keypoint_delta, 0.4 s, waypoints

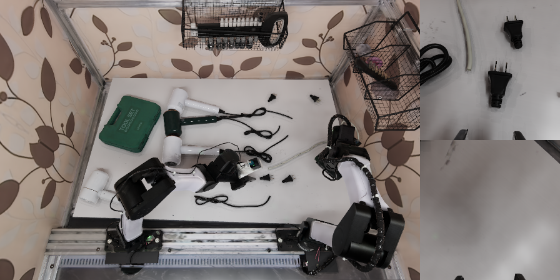R 426 852 337, 26 94 22, 62 1 -79, 33. L 144 891 319, 80 58 17, 20 1 -98, 31. Camera 946, -1 88 47, 100 2 0

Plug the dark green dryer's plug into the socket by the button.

R500500500497500504503500496 L528543499527454500526453509
